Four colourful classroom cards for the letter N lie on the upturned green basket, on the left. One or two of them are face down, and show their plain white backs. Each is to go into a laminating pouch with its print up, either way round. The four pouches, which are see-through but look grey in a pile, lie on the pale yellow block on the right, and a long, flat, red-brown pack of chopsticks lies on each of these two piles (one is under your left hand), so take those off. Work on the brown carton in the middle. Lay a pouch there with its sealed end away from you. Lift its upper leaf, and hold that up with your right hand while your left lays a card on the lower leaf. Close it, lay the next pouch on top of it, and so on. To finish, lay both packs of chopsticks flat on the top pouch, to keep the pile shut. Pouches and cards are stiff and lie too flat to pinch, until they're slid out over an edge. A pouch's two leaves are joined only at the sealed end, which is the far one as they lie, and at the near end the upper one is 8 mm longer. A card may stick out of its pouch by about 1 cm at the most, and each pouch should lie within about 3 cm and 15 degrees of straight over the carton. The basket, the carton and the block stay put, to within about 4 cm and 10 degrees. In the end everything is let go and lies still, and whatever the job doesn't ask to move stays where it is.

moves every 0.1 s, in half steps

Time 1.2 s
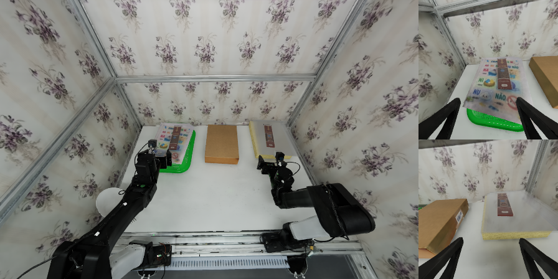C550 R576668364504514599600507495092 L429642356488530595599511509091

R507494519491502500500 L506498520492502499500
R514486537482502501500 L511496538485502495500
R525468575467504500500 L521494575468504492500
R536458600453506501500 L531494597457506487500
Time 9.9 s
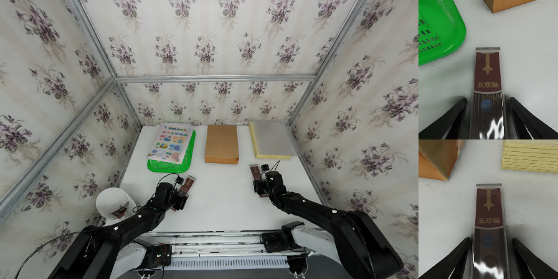C550 R566697339494572569600500509069 L457693325532573560589498454069

R500506504 L504514502
R498506504 L500512500
R499506502 L500512496
L498512490
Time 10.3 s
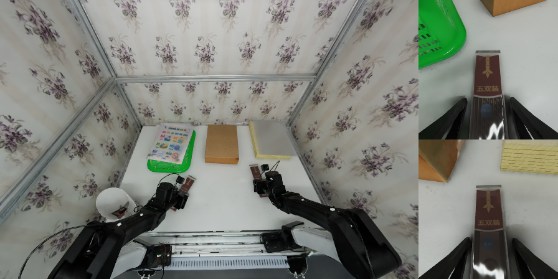C550 R566697340494572570600500508069 L458693326533572562589499454069

R499504497 L498512490
R499504497 L496512489
R499504497 L496512489
R501504498 L496512489
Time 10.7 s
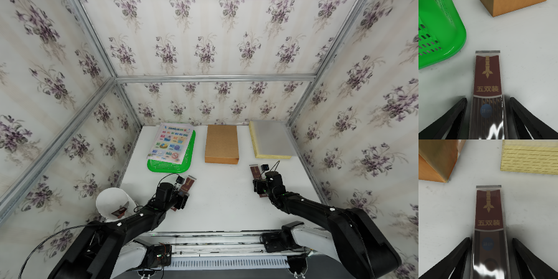C550 R566697340494571570600500508069 L458693326533571562589499454069

R501504498 L496512489
R501504498 L496512489
R502504496 L496512489
R500504496 L496512489
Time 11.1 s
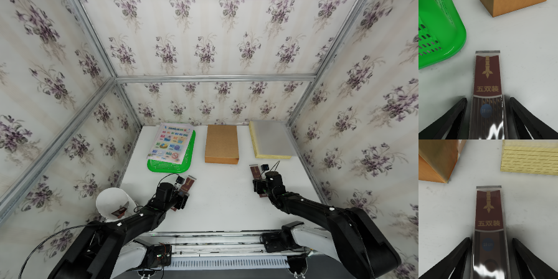C550 R566697340494571570600500508069 L458693326533571562589499454069

R500504496 L498512490
R502504496 L498512490
R502504496 L498510490
R500504496 L496510489
R500504496 L495510491
R502504496 L497510492
R502502496 L497510492
R500502496 L497510492
R500502496 L495510491
R500502496 L496510489
R502502496 L496510489
R500502496 L497510492
R499502497 L497510492
L497510492
L497510492
L498510490
R501476498 L496486489
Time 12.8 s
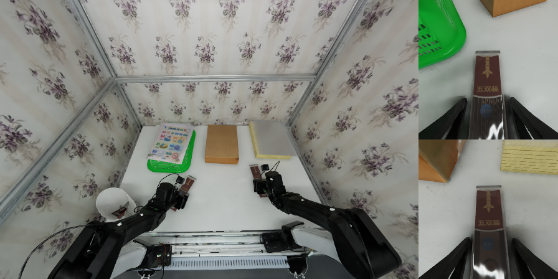C550 R566697339494571570600500508069 L458693326533571562589499455069

R501450498 L495460491
R499426502 L498434495
R496406514 L501414507
R507400527515488482495 L499390530520504514500
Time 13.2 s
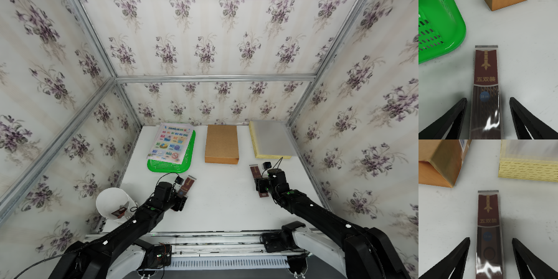C550 R566688338494572569600500509068 L457688323530576557589498455069

R518402532522476462495 L494382543531508529500
R535398544531464435489 L482376555547516556489
R546388558542456416492 L470368567558520575489
R556386571550450404488 L458370578568522588485
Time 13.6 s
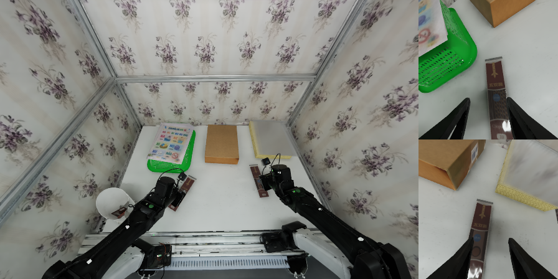C550 R571680341499567574592472527056 L455675327516574566581528449057

R559384579557446398492 L453368584574522595491
R559400588562442396488 L453388591577524596486
R556420591565440395491 L456398598582526596490
R550444588564436393487 L457422599584526595485
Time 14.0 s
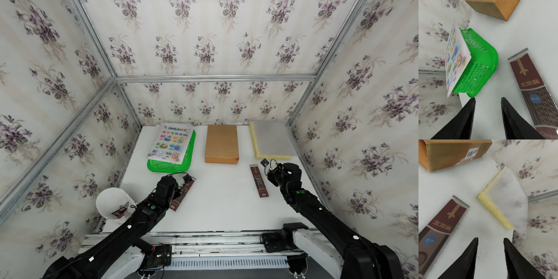C550 R584676349506552585560430539040 L451669334496558581546573450039

R542446591568430393492 L457432599586526596490
R546442589569436406492 L467418603587524579490
R550432584571442420495 L479396609589524564494
R560432571566456442500 L494388607581520543500
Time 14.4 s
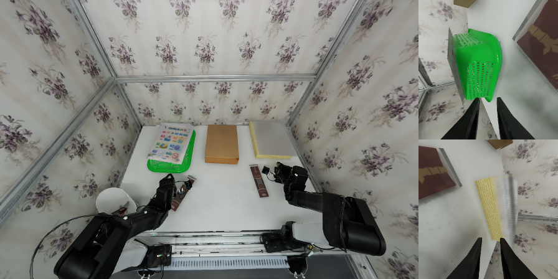C550 R596686358499543591520411542030 L447676342488542590508591458027

R569446557556468459500 L502394597569514527500
R546440558547476473500 L510390575560512512500
R523430565543480478500 L516378558555510499500
R504426554537484482500 L514382548550506492500
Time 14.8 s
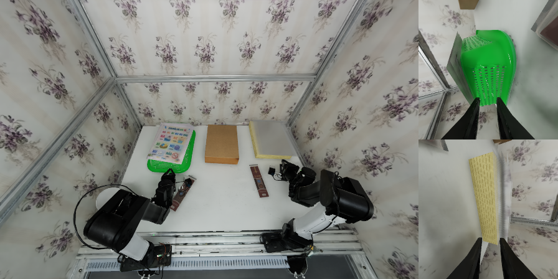C550 R605686364495532594509406533030 L447674347489529595495595470027

R499436537530490487500 L510404537539504491500
R498450523522494490500 L508418532532502492500
R500458520519496491500 L506424531530502492500
R500460520519496493500 L506432527527502493500
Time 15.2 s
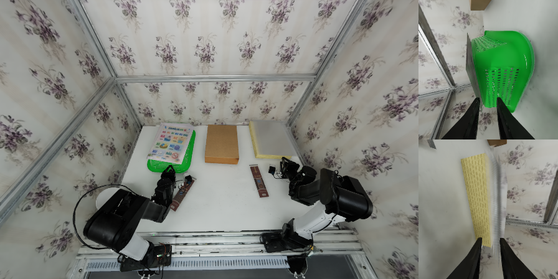C550 R605684366494529596506405529030 L448669350490522597496597477027

R500460520519496493500 L503446517522502495500
R499464517516496494500 L503464508515502496500
R501472512511498494500 L501478503508502497500
R500484504508498497500 L500486500
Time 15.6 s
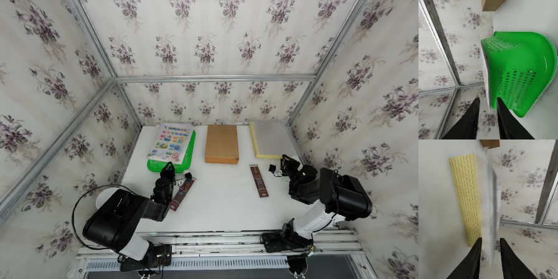C550 R605680368493523597504403523030 L448664351491516598498599484027

R501494503 L500492500
hold
L500506500
L500506500
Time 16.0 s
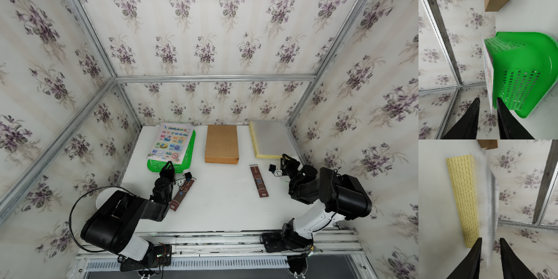C550 R604679369492521597503402521030 L448662351492514599498599486027

L500506500
L500506500
L500506500
L500506500
L500506500
L500506500
L500506500
L500506500
L501504498
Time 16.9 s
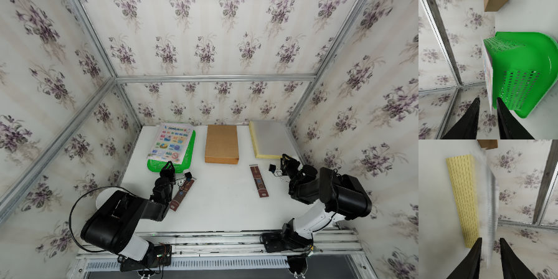C550 R604679369492521597503402521030 L448663351491515599498599485027

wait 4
R502502505 L500502504
R502502510 L501504512500498500500
R503504512 L503504512
R503506512 L502504516
R503506512 L502502516
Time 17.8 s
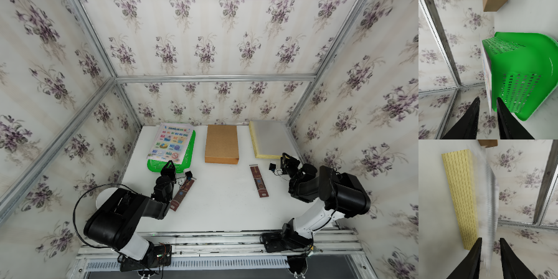C550 R605679371492521597503402521030 L448663353491515599498599485027

R501504512 L502502514
R500502509 L502502510
R498504504 L500502504
R497506501
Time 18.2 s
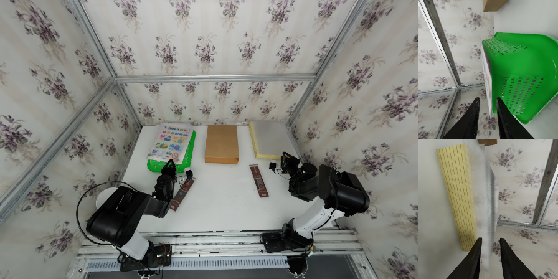C550 R606679372492520598502402520030 L449664354491515598498599485027

R496506498
R496506500
R496506498
R498506499
R498504499
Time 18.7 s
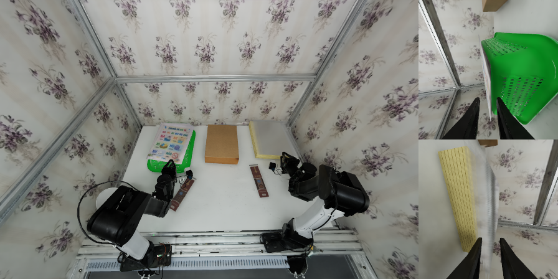C550 R605679372492521597503402521030 L449664355491515598498599484027

R500504500
hold
hold
L500496500
hold
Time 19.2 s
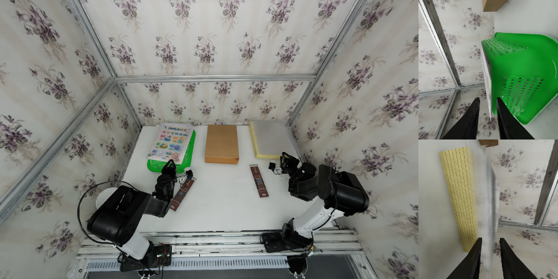C550 R605680372492521597503402522030 L449664355491515598498599485027

hold
hold
hold
hold
R500498500500500500470 L498500499500498500473
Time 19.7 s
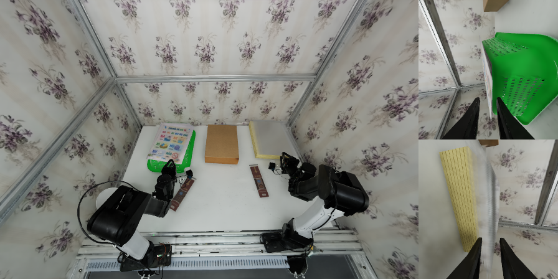C550 R605680372492521597503402522021 L449664355491515599498599485018

R500498500500500500470 L498500499500498500473
R500498500500500500488 L498500499500498500491
R500500500 L498504499
R500498500 L498504499
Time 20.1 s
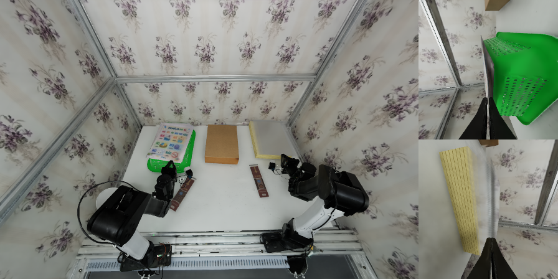C550 R605680372492521597503402522003 L449663355491514599499599486002

L498506499
R499500487 L498506499
R498500475 L501506498
R497500463 L501506498
R495500458 L500506500
R497500468 L500506500
